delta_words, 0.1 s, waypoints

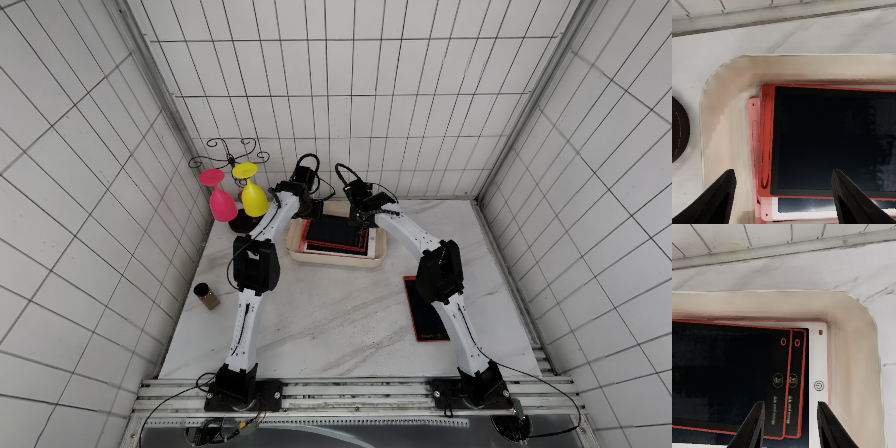R 93 766 646, 4 83 55, 99 2 -11, 37. L -104 774 678, 10 90 43, 99 -4 -13, 67. Camera 892, -1 77 63, 100 1 0

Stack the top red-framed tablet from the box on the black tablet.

R left 1 down 7 tipright 1 L left 5 up 1 away 3 tipaway 1 ccw 1 tipleft 1
